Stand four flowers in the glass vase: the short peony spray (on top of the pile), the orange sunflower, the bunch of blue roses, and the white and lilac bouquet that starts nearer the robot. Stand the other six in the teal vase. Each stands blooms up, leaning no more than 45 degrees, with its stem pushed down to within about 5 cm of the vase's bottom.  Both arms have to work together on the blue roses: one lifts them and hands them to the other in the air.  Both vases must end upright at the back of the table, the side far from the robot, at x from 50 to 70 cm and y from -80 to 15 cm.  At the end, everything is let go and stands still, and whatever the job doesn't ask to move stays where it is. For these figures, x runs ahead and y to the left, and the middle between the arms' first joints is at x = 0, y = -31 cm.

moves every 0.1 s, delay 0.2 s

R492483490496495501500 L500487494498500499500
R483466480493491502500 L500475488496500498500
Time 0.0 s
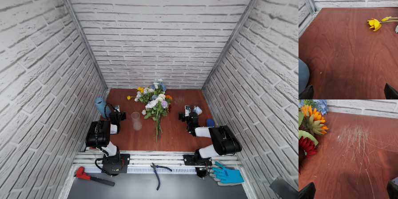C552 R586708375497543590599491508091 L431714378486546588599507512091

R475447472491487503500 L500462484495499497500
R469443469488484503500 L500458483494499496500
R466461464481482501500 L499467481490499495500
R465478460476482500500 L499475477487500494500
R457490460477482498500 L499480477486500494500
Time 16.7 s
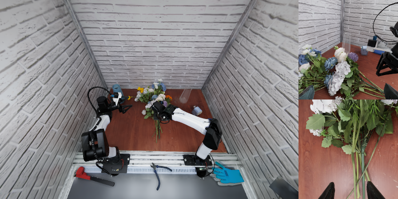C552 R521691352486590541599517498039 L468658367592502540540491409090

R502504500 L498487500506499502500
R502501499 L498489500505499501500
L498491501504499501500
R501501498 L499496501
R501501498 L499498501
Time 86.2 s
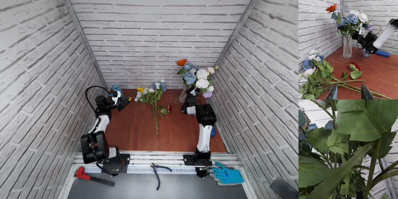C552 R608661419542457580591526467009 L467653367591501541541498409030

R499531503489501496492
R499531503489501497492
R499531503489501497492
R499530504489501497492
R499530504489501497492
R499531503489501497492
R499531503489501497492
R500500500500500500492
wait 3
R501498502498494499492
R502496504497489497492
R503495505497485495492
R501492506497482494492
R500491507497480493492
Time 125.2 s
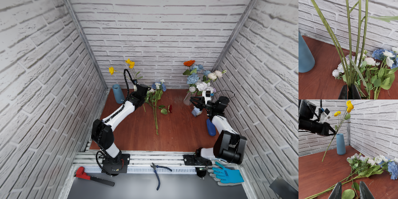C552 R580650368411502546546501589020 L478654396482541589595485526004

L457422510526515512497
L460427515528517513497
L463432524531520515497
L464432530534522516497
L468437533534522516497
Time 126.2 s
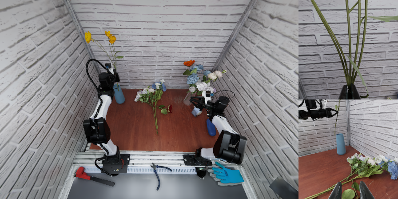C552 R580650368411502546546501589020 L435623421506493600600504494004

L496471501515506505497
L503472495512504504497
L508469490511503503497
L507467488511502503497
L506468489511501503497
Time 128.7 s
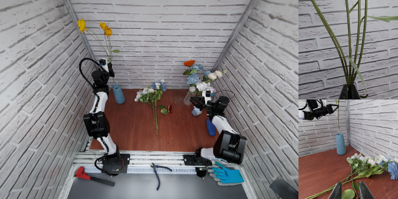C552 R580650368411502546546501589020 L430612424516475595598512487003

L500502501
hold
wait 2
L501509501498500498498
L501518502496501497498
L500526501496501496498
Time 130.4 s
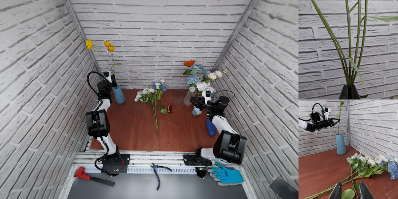C552 R580650368411502546546501589020 L428641424515484597599505485003

L499543512492499503498
L500540512492499503498
L500540511491499503498
L499537509491499503498
L499533508492499503498
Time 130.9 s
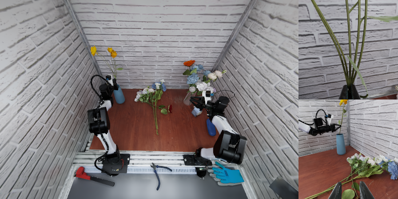C552 R580650368411502546546501589020 L428654427515492599599505485003

L500525506494499502498
L500518505496499501498
L500513504
L500510504
L500510504
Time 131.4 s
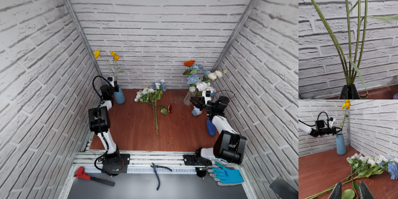C552 R580650368411502546546501589020 L427661428515499599599507485003

L500510504
L500508503
L500504502
hold
hold
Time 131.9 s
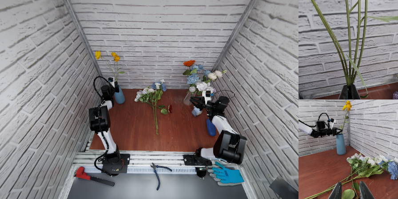C552 R580650368411502546546501589020 L428664429515501599599506485003

hold
hold
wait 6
L500498500501500500540
L500498500501500500540
L500498500501500500534
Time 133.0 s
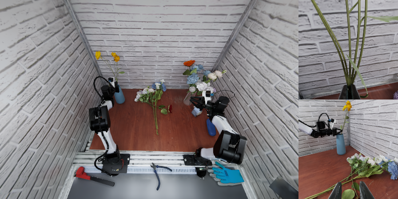C552 R580650368411502546546501589020 L428664429515501599599506485009

L500500500500500500509
L500501500500500500505
hold
hold
hold
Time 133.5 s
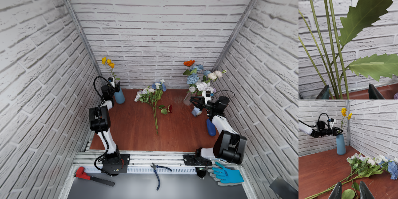C552 R580650368411502546546501589020 L428663429515500599599507485049

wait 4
L498501488
L497501475
L498500459498500500500
L502489449499502501500
L517483446495507504500
L531480447491511507500
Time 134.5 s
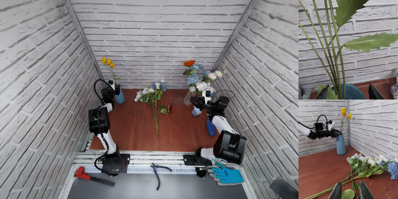C552 R580650368411502546546501589020 L428668422514503599599506486050

L551482452485516510500
L563491455479519512500
L575503456473522513500
L577506455469522514500
L575510456470522517500
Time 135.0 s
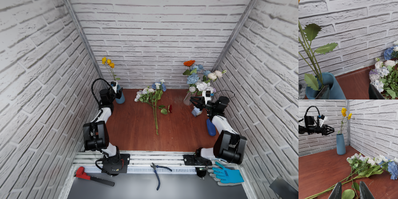C552 R580650368411502546546501589020 L442658405527515595595514471050

L573515456472522519500
L569531464477522524500
L566543472482523527500
L565553483486524530500
L563555489490525531500
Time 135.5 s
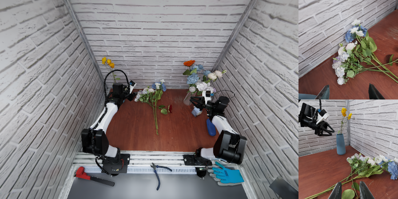C552 R580650368411502546546501589020 L477659392548547574575522438050

L562548493494526531494
L562541494498527530494
L559537496499526529495
L557536495499526528500
L555538495498526529500
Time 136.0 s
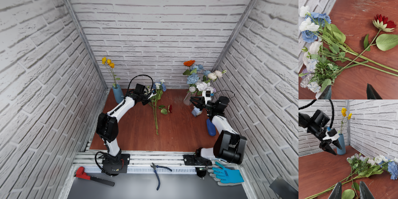C552 R580650368411502546546501589020 L508680390549572550537535414044

L554541494497526529500
L544544494496522526500
L533547492495519524500
L513547493495511518500
L503545496496506513500
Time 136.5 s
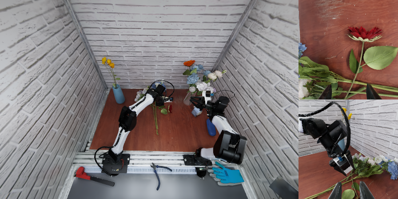C552 R580650368411502546546501589020 L536695391540584537494542409043

L493530495496503508500
L492515497497501504500
L493507497498500503500
L494504497
L494504497
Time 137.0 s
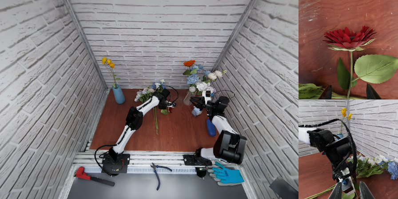C552 R580650368411502546546501589020 L541708390532589532481539410043

L494504497497500502500
L494504497497500501500
L495503497497500501500
L496503497
L497501498
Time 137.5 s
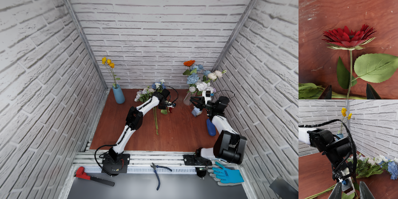C552 R580650368411502546546501589020 L540708390531590532481539410043

L499501498
hold
hold
hold
hold
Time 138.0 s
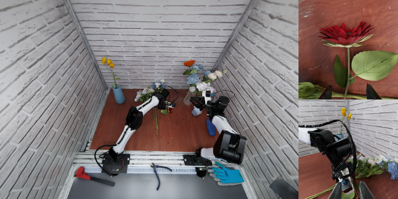C552 R580650368411502546546501589020 L539709389530590530481537409043

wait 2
L504510504
L507521507
L511529510
L513534512
L513527512
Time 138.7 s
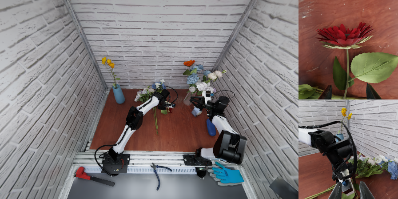C552 R580650368411502546546501589020 L540711389530591529481536409043

L514515513503500498500
L513503512504500497500
L513498511505500497500
L510498508504500497500
L509500507503500498500
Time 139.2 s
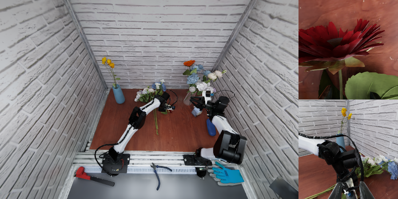C552 R580650368411502546546501589020 L541723392529592527480534408043

L509504507503500498485
L510508507502500499485
L509507507502500499492
L508503506
L506499504
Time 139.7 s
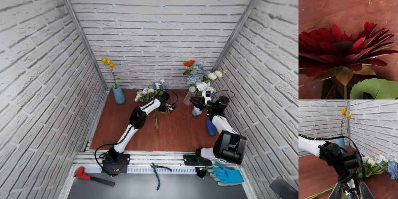C552 R580650368411502546546501589020 L543724393530591528480535408029

L506499503
L505499503
L505499503
L504499503
L503499503
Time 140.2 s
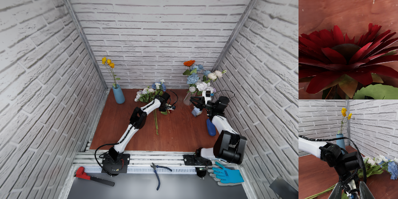C552 R580650368411502546546501589020 L543725394530591529480535408029

L502499502
L501499502
hold
hold
hold
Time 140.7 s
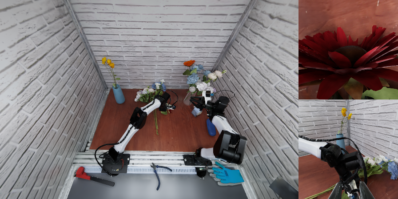C552 R580650368411502546546501589020 L544725395531591530481536409029

hold
hold
L500500499500500500471
L500500499500500500471
L500500499500500500489
L499501497
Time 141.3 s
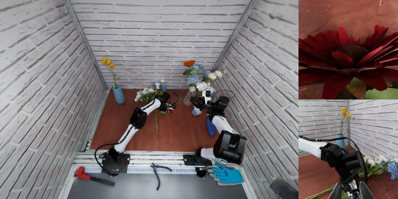C552 R580650368411502546546501589020 L544725395530590531481537409007

L499501497
L499501497
L499501497
L499501497
L499501498
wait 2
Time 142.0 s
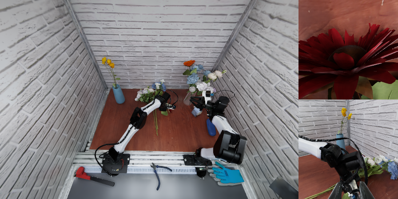C552 R580650368411502546546501589020 L544725395530590531481537409003

hold
L498489498
L497478497499500498498
L495461496498500495498
L493445496498500491498
L494425498500500485498
L492413500500499480498
L485410502502497478498
L480413501502495477498
